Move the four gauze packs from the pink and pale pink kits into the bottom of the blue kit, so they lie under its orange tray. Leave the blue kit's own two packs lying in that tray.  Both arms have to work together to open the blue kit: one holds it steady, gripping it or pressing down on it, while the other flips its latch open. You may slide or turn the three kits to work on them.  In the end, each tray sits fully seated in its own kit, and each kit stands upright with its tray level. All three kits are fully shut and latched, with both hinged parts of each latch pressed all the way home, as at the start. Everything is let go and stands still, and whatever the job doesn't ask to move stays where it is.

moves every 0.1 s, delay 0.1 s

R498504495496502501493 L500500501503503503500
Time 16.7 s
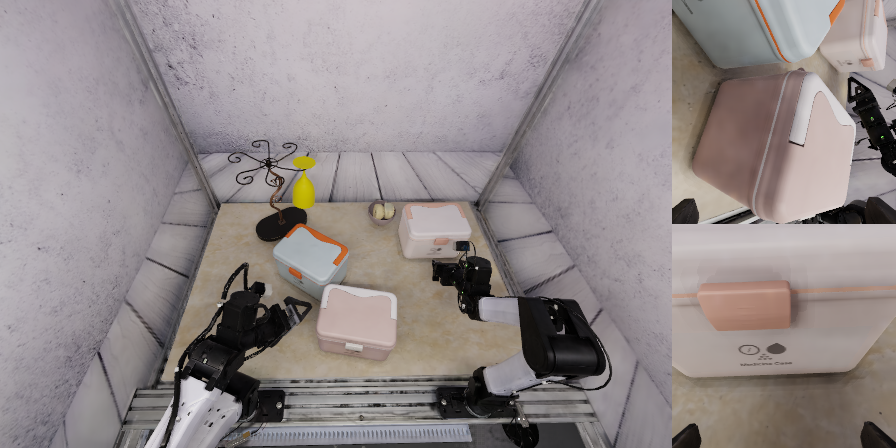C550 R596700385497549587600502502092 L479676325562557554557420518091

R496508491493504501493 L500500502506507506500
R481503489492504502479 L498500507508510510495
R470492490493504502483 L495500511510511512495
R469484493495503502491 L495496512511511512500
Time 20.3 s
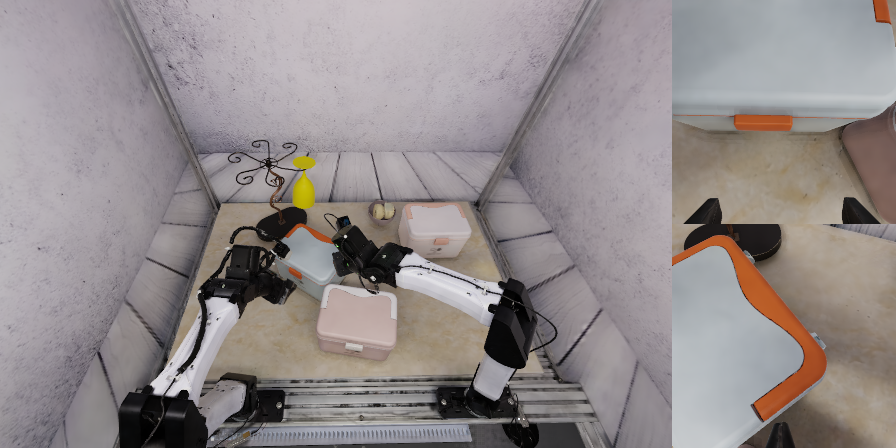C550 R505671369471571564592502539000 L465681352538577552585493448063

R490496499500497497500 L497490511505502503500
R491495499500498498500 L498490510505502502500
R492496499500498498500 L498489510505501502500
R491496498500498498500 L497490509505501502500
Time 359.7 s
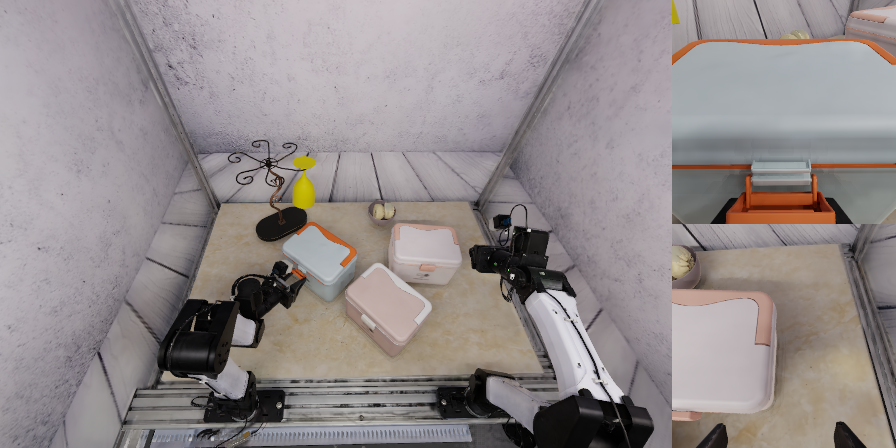C550 R605662369503565576600500497062 L473693365560521577579499439043

L499501500499500500495
L500501500500500500495
L499513495492500503507
L498525491485499506500
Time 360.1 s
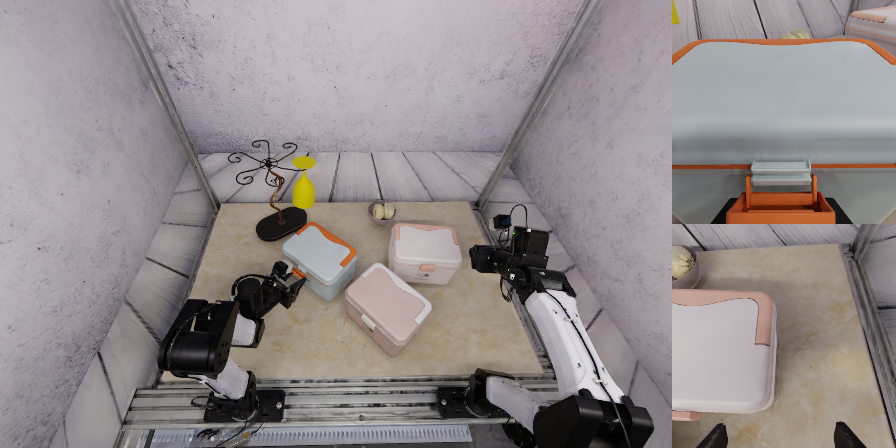C550 R605662369503565576600500497062 L473693365560522577579499439043

L496527488479499510500
L495529485474499513500
L494526485472499516500
L493523484473499517500
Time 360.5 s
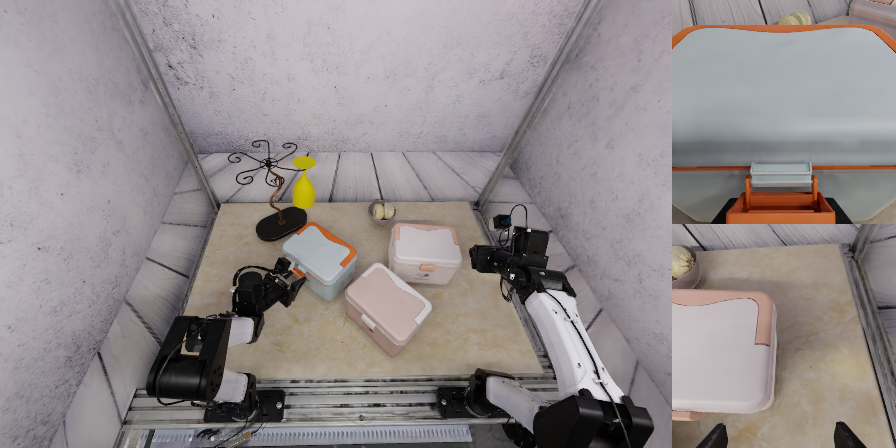C550 R605662369503565576600500497062 L473693365557539573579499439043

L493520484473499517500
L492517484474499517500
L492515484474498517500
L491513484475498517500
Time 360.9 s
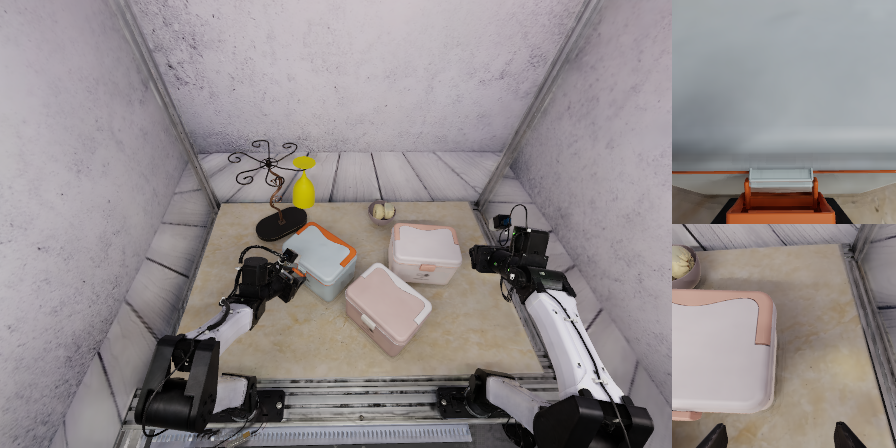C550 R605662369503565576600500497062 L472693365551557564579499439043

L491511484476498517500
L491510484477498517500
L492509486477499516500
L491508486478499516500
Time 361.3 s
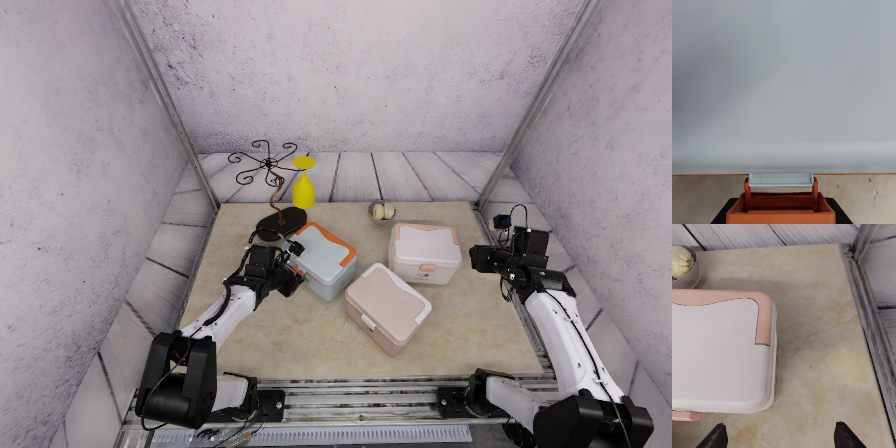C550 R605662369503565576600500497062 L472692364540575552579500439043

L492507486478499516500
L492507486478499516500
L492506486478498516500
L492505486479498515500
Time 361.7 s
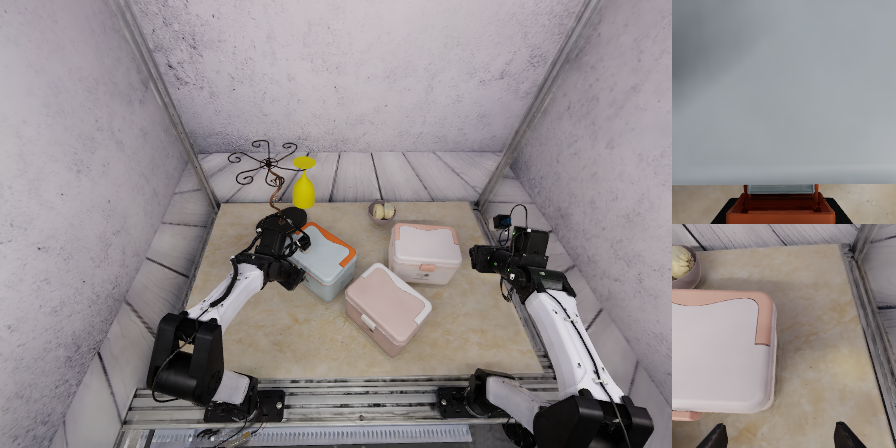C550 R605662369503565576600500497062 L472692365529588537579500439043

L492504486479498515500
L492503485479498515500
L493501487480499515500
L494500488481499514500
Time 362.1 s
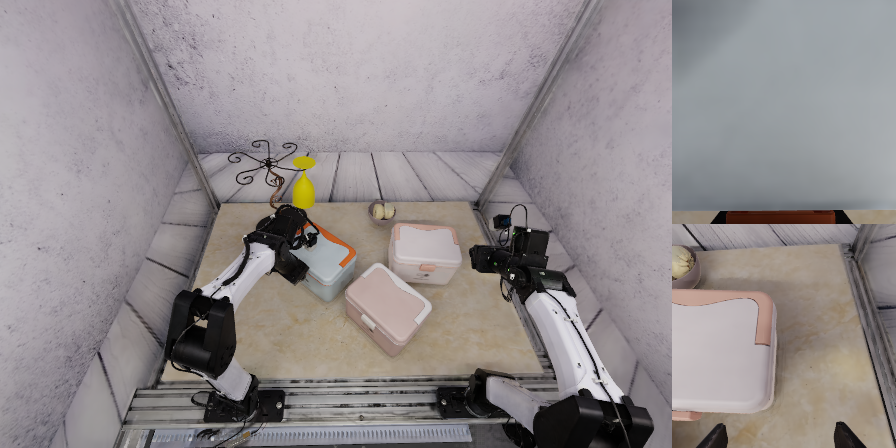C550 R605662369503565576600500497062 L472692365516596521579500439043

L497499493485499511500
L499499496489499508500
L501498497492499505500
L500498496495499503500
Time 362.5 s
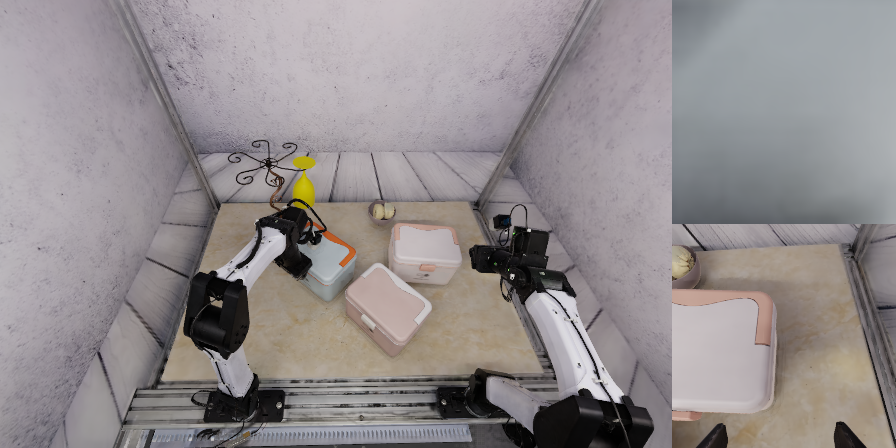C550 R605662369503565576600500497062 L472692365507599510579501438043

L500498496497499501500
L500499497
L501500498499499500500
L502503499
L502506499500499499500
L502506499
L502508498
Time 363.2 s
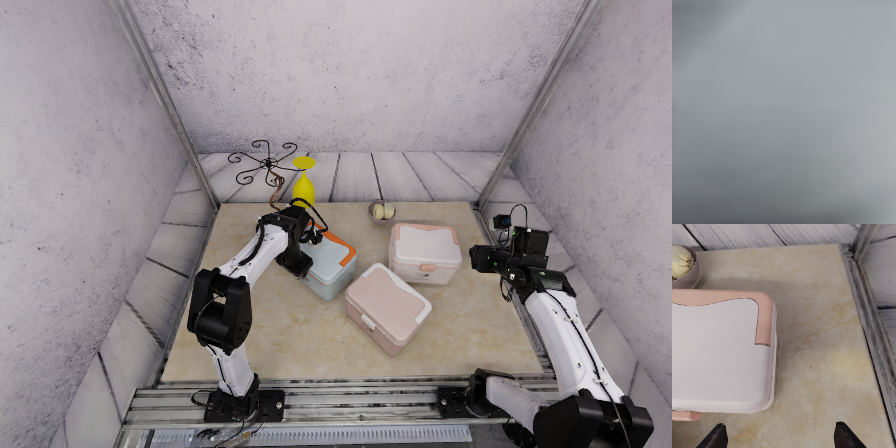C550 R605662369503565576600500497062 L472692366507599509579501438043

L501509497
L501508497
L500506496
L500506496
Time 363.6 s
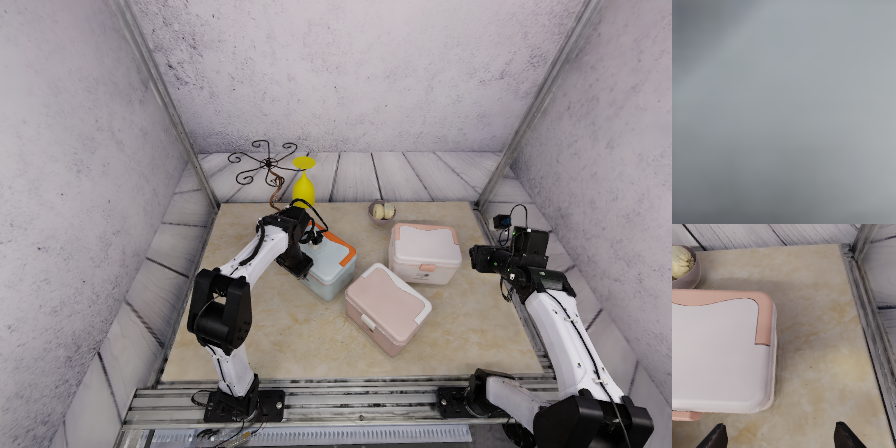C550 R605662369503565576600500497062 L472692366507599510579501438043

L500506496
L500506496
L500506496
L500506496497499501500
L500506496497499501500
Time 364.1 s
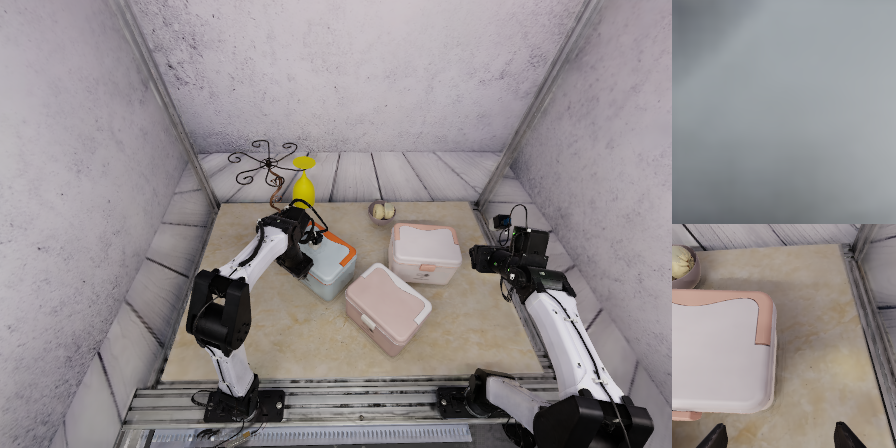C550 R605662369503565576600500497062 L472692366508599511579501438043

L499506496497499501500
L499505496497499501500
L502505501500499499500
L505504505503500496500
L507504508508500493500
L509503511512501489500
L508502511514501487500
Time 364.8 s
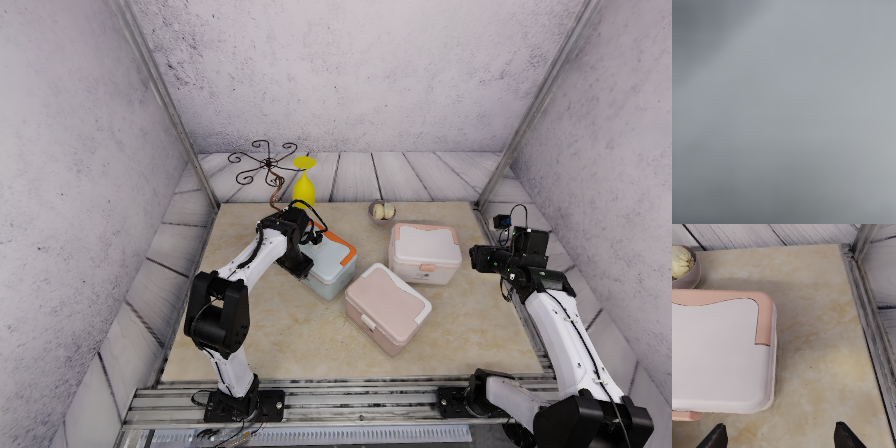C550 R605662369503565576600500497062 L473693367512598517579501439043

L508501511515501486500
L509500511516502486500
L509499511516502486500
L508498511516503486500
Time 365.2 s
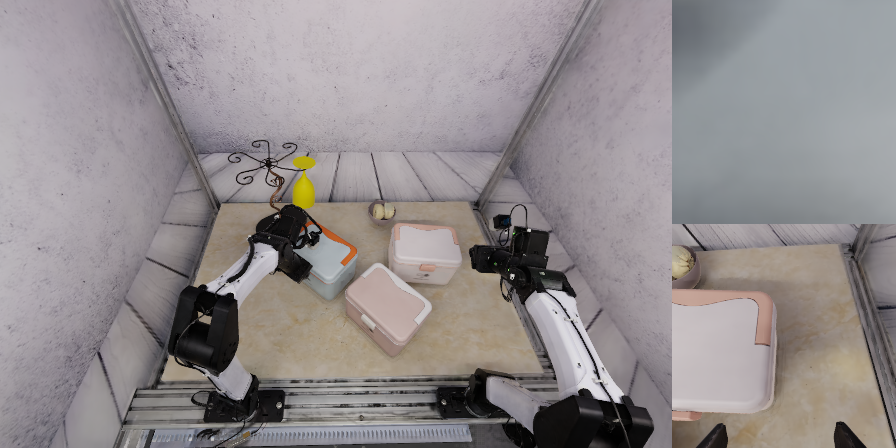C550 R605662369503565576600500497062 L474694368523592532580501440043

L508497510516503487500
L507498508515503487500
L505498506515502488500
L503500503511502491500
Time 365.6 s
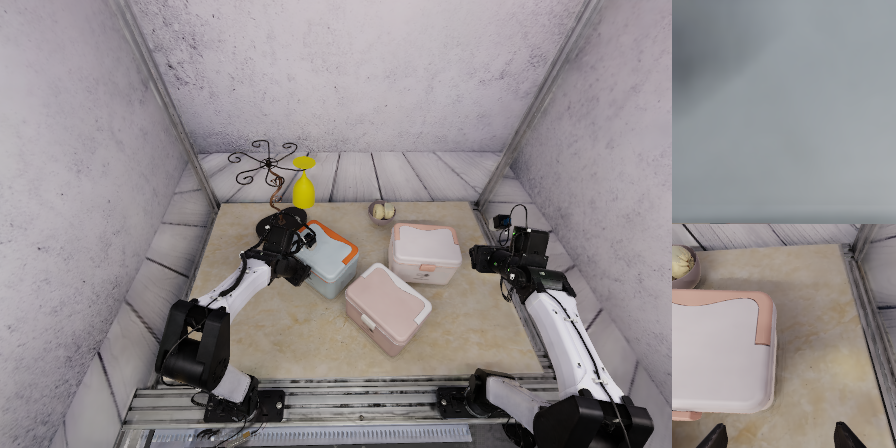C550 R605662369503565576600500497062 L476694369534582546580500440043

L501502500506502494500
L499504497503501496500
L497506495
L496505494
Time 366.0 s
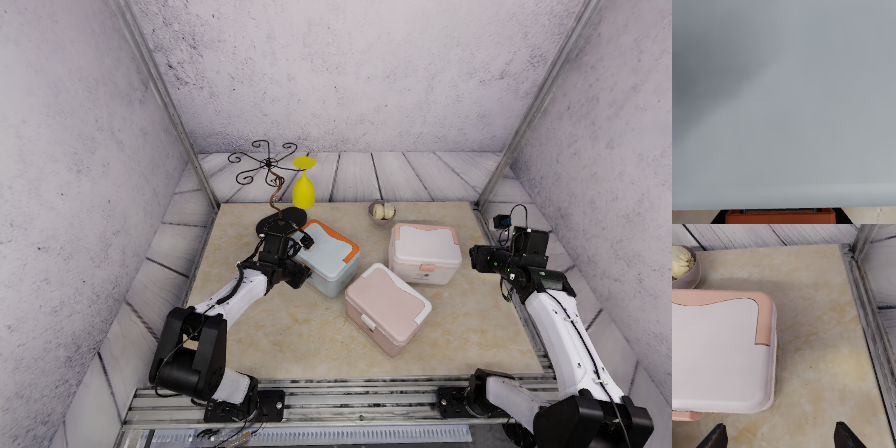C550 R605662369503565576600500497062 L476694370539576552579500439043

L496505494
L496505494497501501500
L496505494497501501500
L496505494497501501500
L496505494497501501500
L496505494497501501500
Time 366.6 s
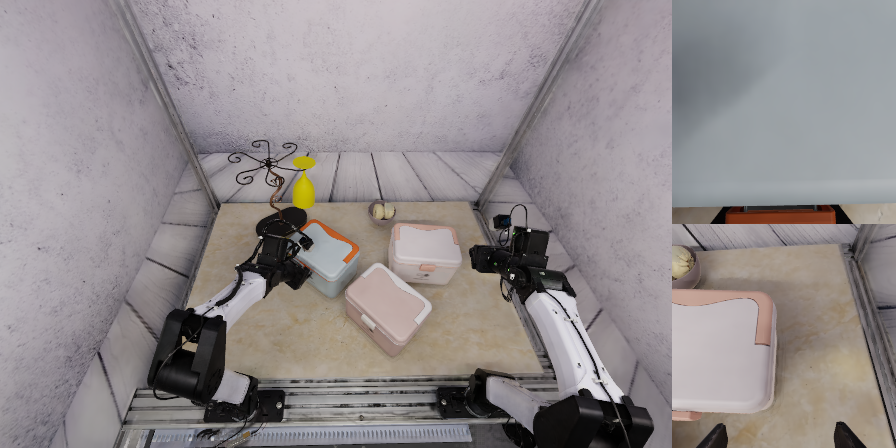C550 R605662369503565576600500497062 L476694370540575552579500439043

L497505494497500501500
L497505495497500501500
L497505495497500502500
L497505495497500501514
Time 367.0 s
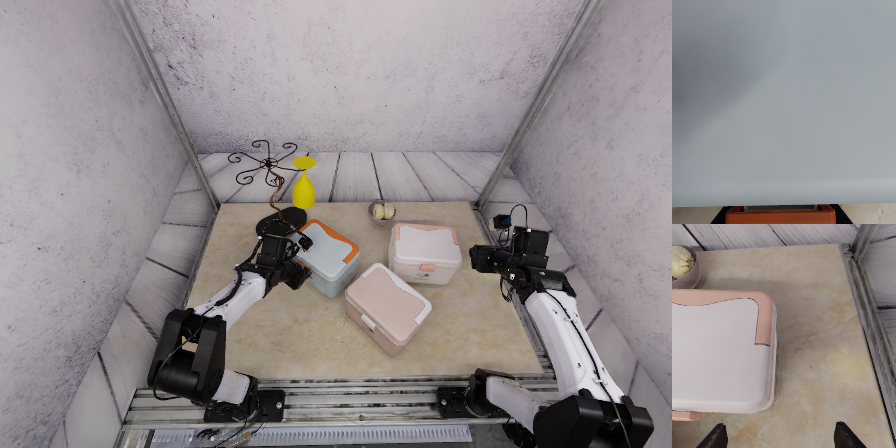C550 R605662369503565576600500497062 L476694370540575552579500439043

L498504496498500501512
L500501499500500501507
L504489510505500499500
L505486514507500499500
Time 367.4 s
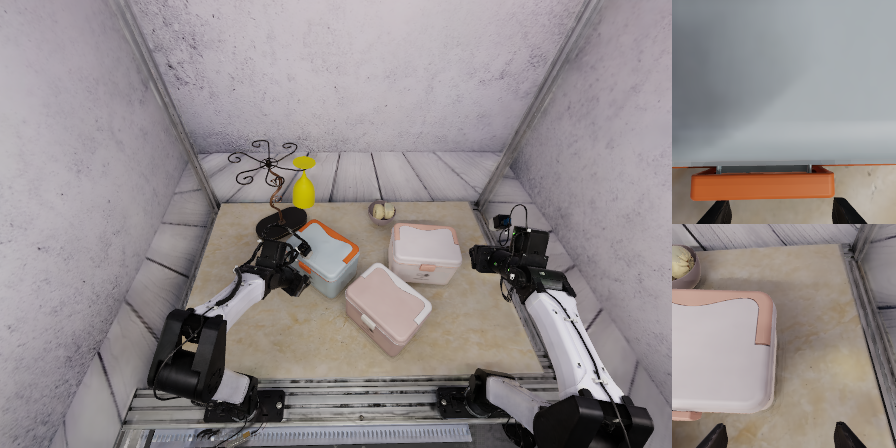C550 R605662369503565576600500497062 L474699365538581545579496439055

L505486513507501499500
L504486511507501499500
L502487506505501499500
L498483502506501497500
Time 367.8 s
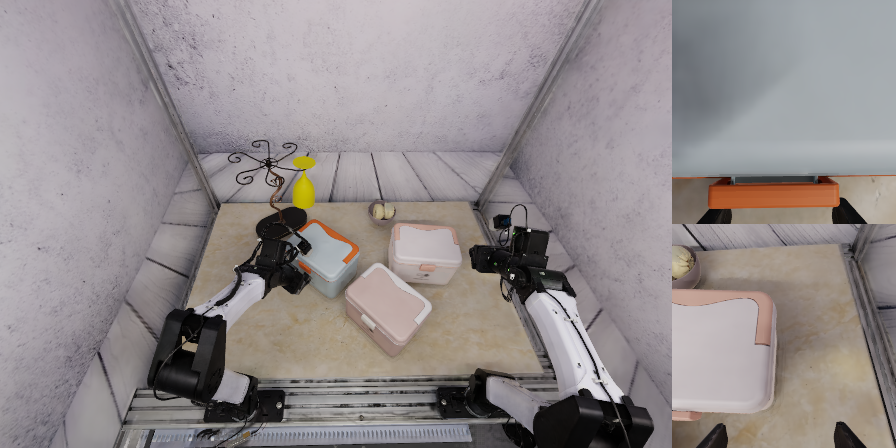C550 R605662369503565576600500497062 L475697367538579548579498439055

L494478500508501495500
L496475500515502490495
L499479500519502486495
L502489497518502485494
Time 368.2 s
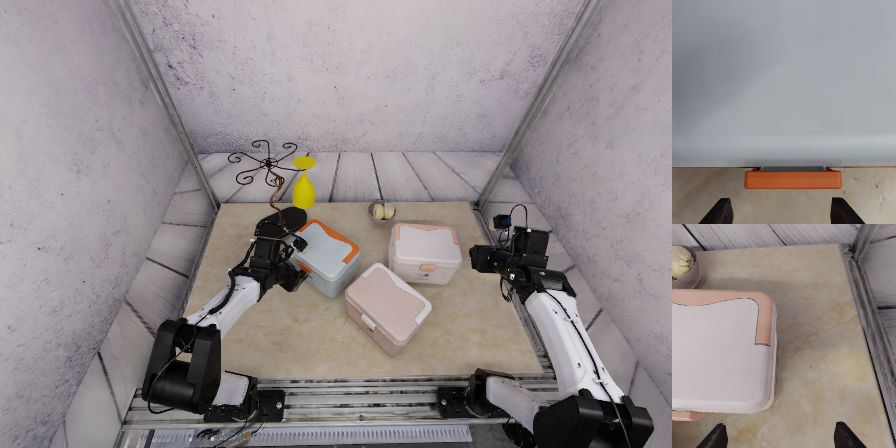C550 R605662369503565576600500497062 L472692367542571556580501440051

L504491500517502485494
L506491504512501489494
L507491506508500492494
L510491508505500494494
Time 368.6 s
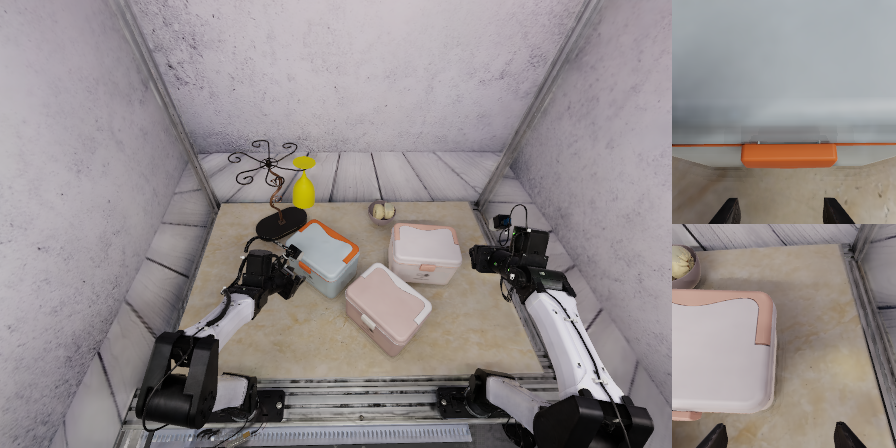C550 R605662369503565576600500497062 L472693367547561564580501440043

L510497507502500496494
L508501504500501497494
L508501504500501497494
L508498507501500497494
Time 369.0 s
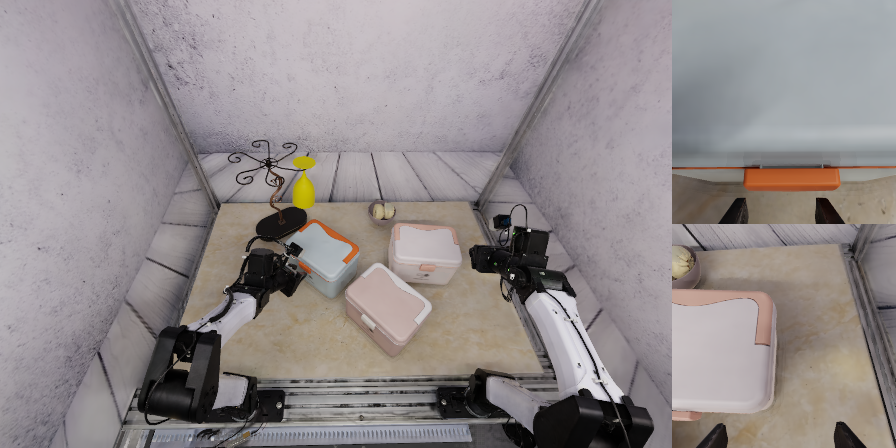C550 R605662369503565576600500497062 L473694368548560564580500440034

L509496508502500497494
L509497508501500498494
L508495508501500498494
L507493508502500498494
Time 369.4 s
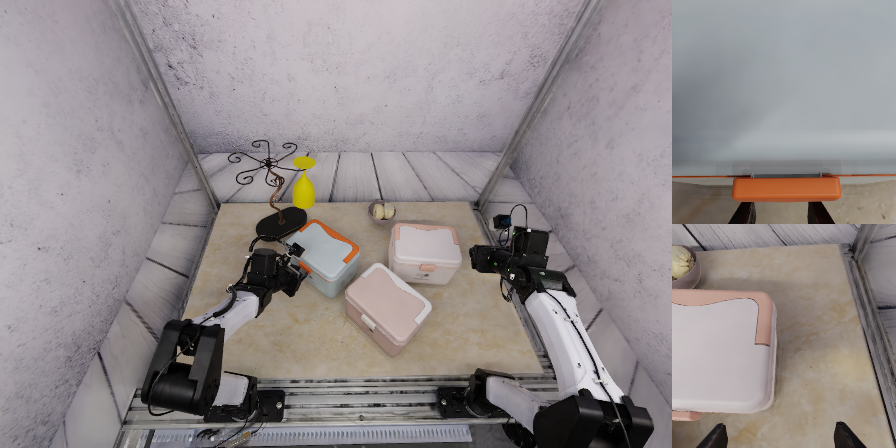C550 R605662369503565576600500497062 L475695369549561563579499439025

L505492506502500498494
L505492505503500498494
L505492505503500498494
L505492504503500497494
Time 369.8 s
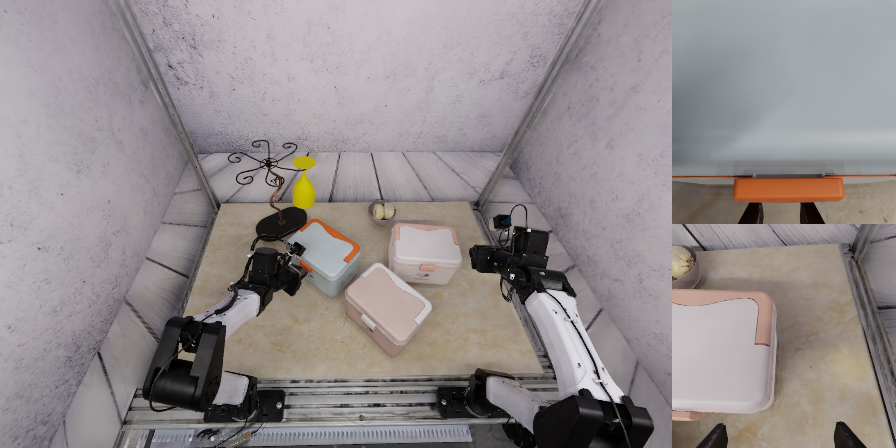C550 R605662369503565576600500497062 L475695370548561563580499439018

L504492504502500498494
L503493504502501498494
L502495503
L502497501
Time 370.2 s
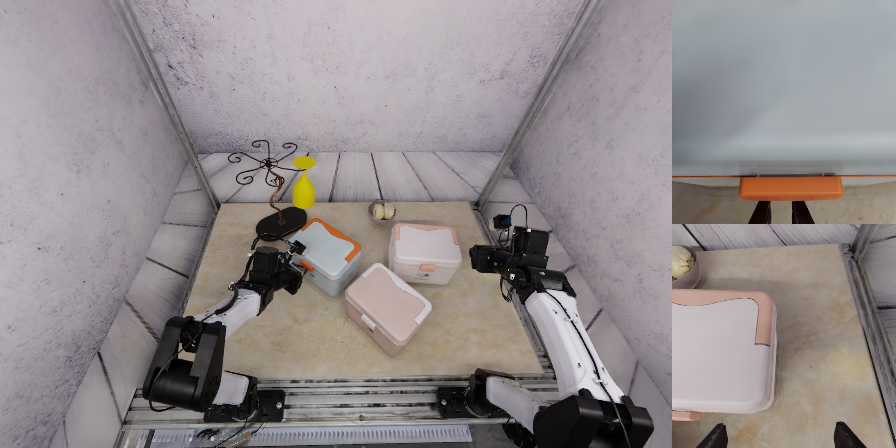C550 R605662369503565576600500497062 L476694371549559564580500440009

hold
hold
L500501495498501500500
L499502491496501500500
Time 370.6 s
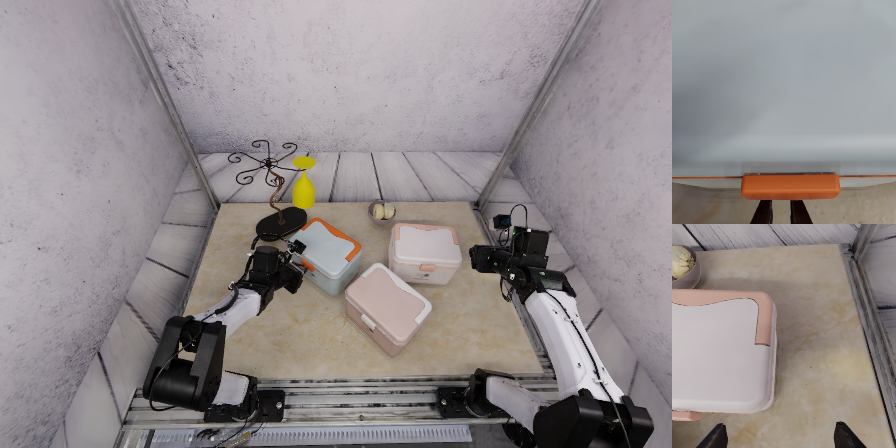C550 R605662369503565576600500497062 L476693371550558564579499439009

L495494487496501500516
L490485483496501501516
L489478484499500501514
L487477488501499501506
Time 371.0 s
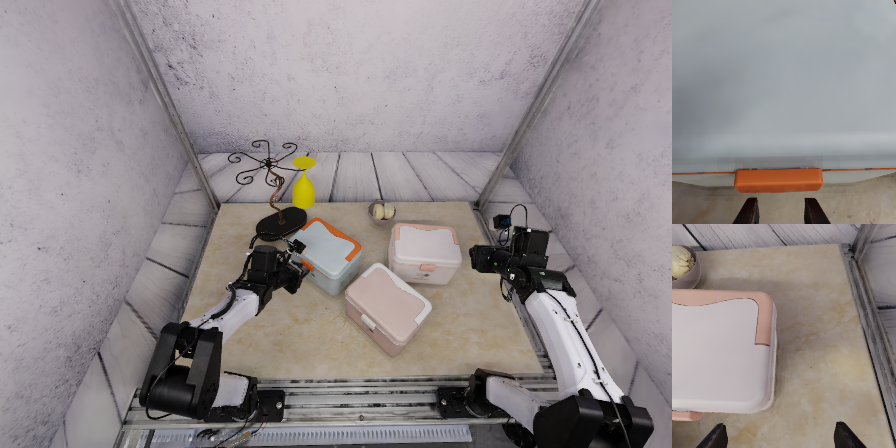C550 R605662369503565576600500497062 L476688369552557564579499438027

L490491490
L492503491496499502500
L494508492495499503500
L494508493496499503500
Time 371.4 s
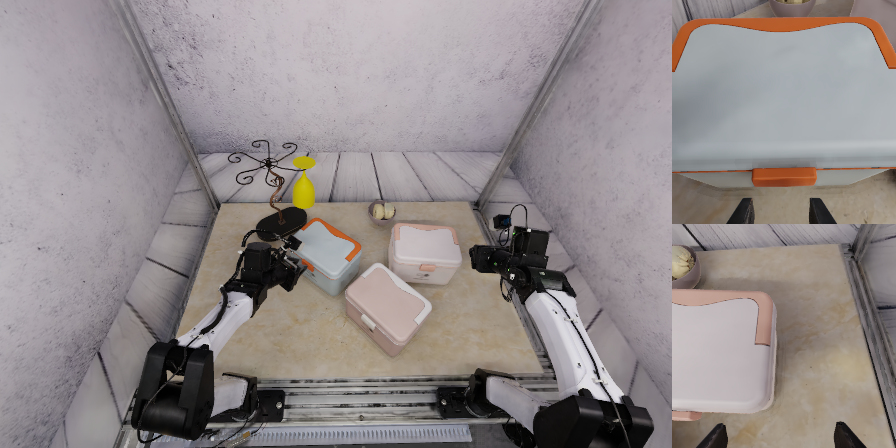C550 R605662369503565576600500497062 L475684368552555565579499438029

L494507493496499503500
L494506494497499503500
L494504495498499502500
L495502497
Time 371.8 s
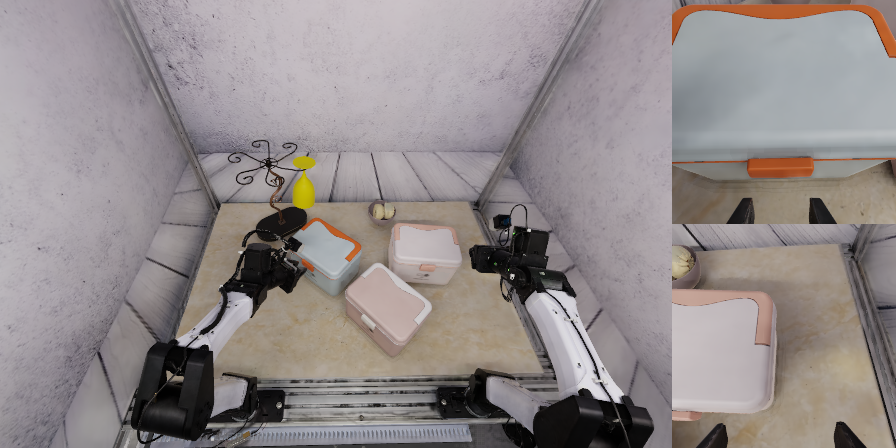C550 R605662369503565576600500497062 L474685367551558564579498438029

L496502499
L498502499
L499503500
L499502500
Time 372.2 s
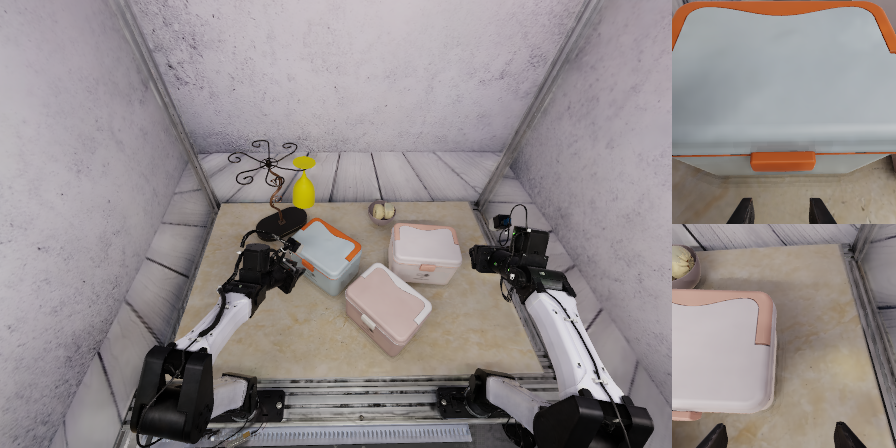C550 R605662369503565576600500497062 L474685367550558564579499439029

hold
hold
hold
hold
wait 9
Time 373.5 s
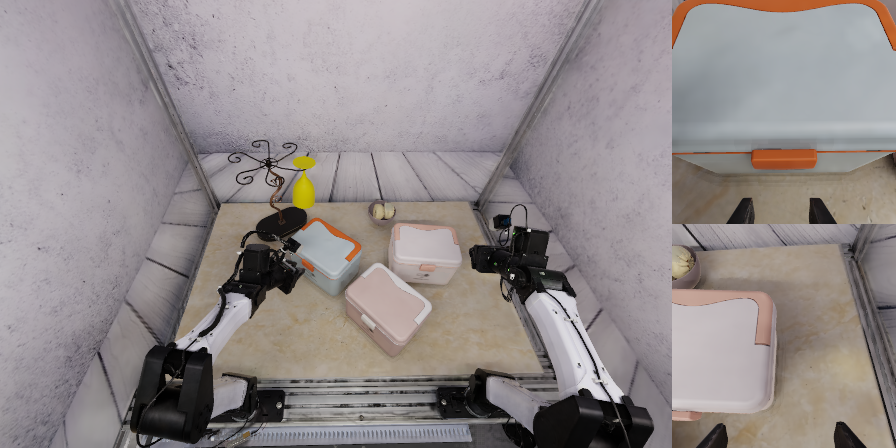C550 R605662369503565576600500497062 L473685366550558564579499439030

hold
L499500491496501501515
L497500482492502501515
L492480474492503501529
L487458470495503500522
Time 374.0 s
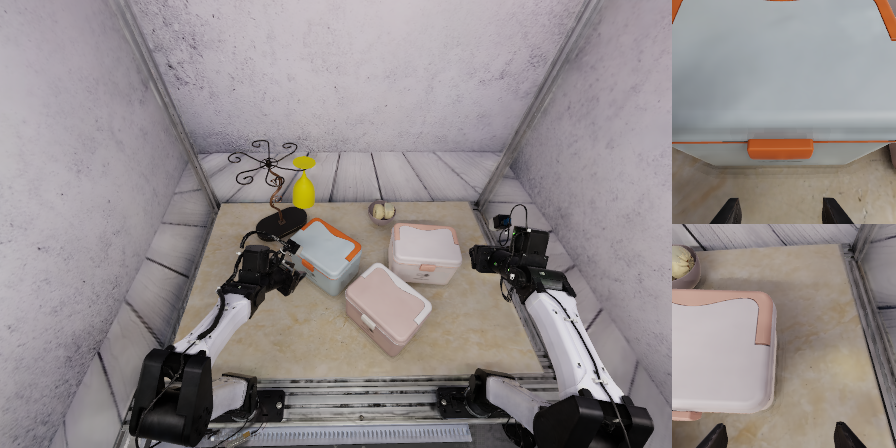C550 R605662369503565576600500497062 L472686363549562561580497439054

L485439478502502499516
L486436483506501498505
L493463487502502499500
L500487489497503499500
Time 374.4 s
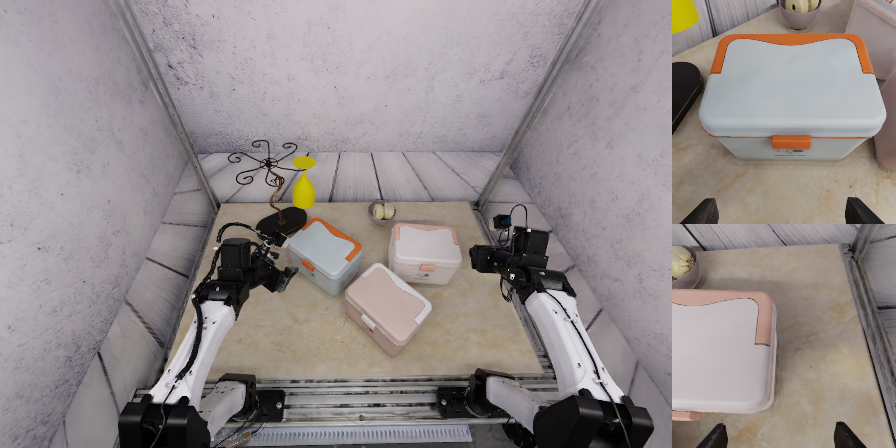C550 R605662369503565576600500497062 L466665360547556568581502442069

L504500491495504499500
L504500494496504499500
L504497497498503499500
L504495498499503499500
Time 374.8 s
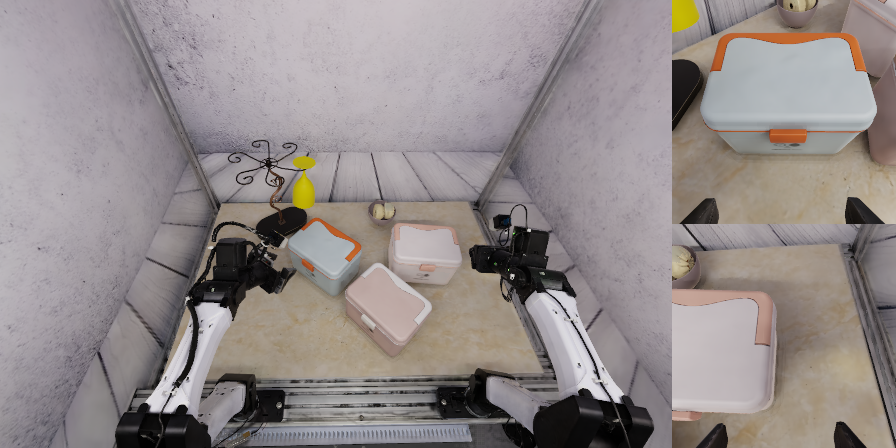C550 R605662369503565576600500497062 L466667358549558565580500440069

L504495499
L503496499
L502498500
hold
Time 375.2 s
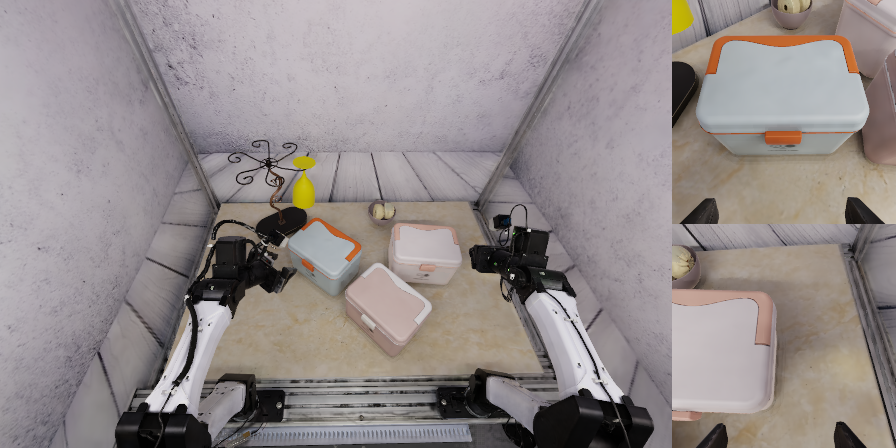C550 R605662369503565576600500497062 L467665357550558564579499439069

hold
hold
hold
hold
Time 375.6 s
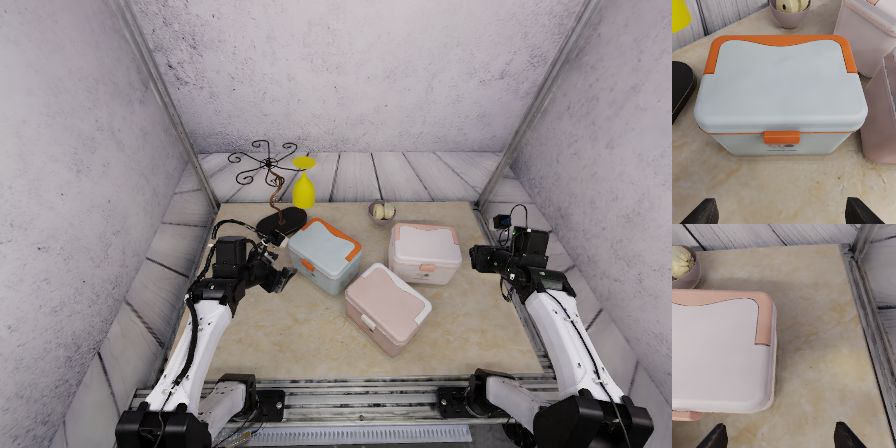C550 R605662369503565576600500497062 L467665357550558564579499439069

hold
hold
hold
hold
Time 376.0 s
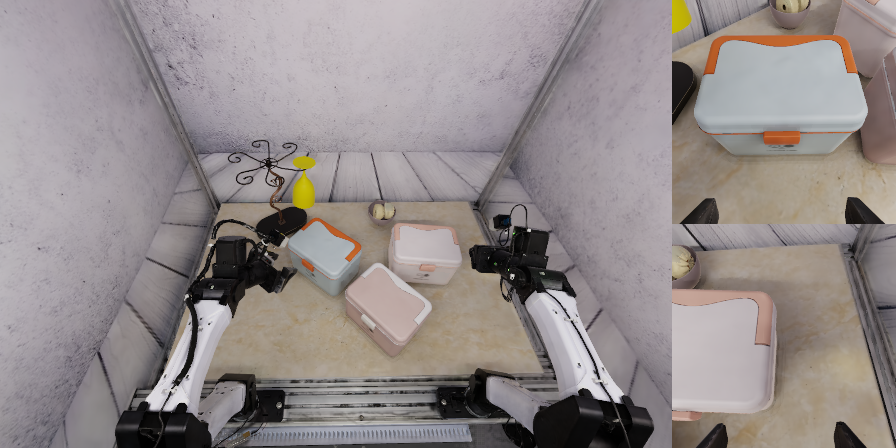C550 R605662369503565576600500497062 L467665357550558564579499439069

hold
hold
hold
hold
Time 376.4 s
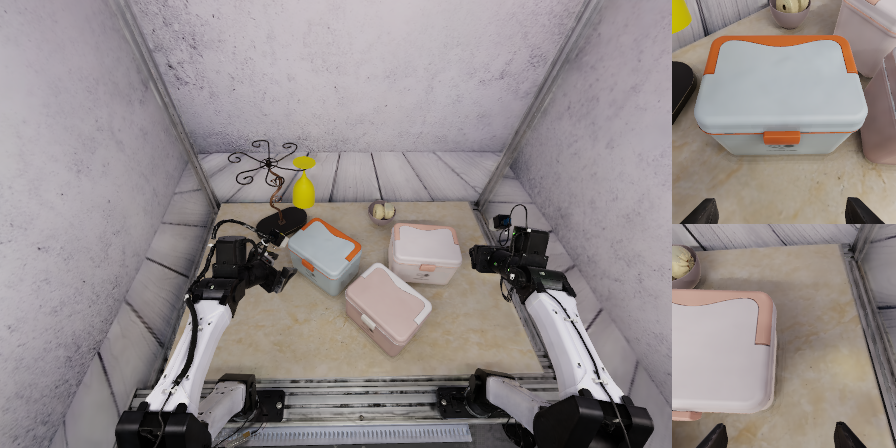C550 R605662369503565576600500497062 L467665357550558564579499439069

hold
hold
hold
hold
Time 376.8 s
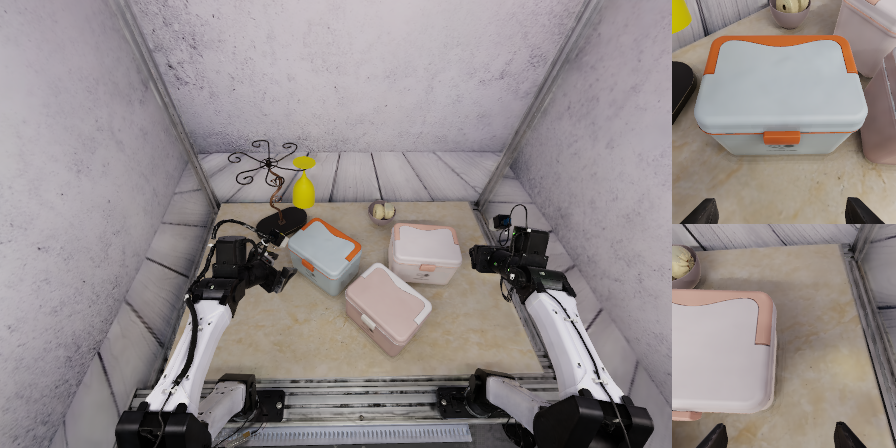C550 R605662369503565576600500497062 L467665357550558564579499439069

done
